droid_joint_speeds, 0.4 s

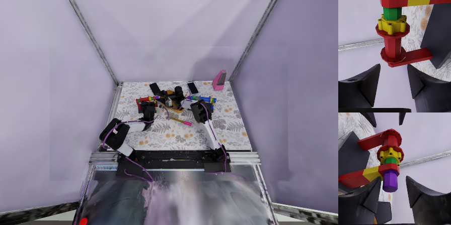R joints 29 147 102 46 -72 -69, 461 132 130, -20 98 1, 33 6 94, 48. L joints -32 90 32 35 -41 75, 383 229 139, 94 18 -28, -27 -6 -96, 54. Camera -174 11 958, 51 2 -86, 1 -100 -2

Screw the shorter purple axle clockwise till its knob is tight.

[0.00, 0.02, 0.03, 0.02, -0.01, 0.02, 0.46, 0.00, 0.00, 0.00, 0.00, 0.00, 0.00, 0.38]
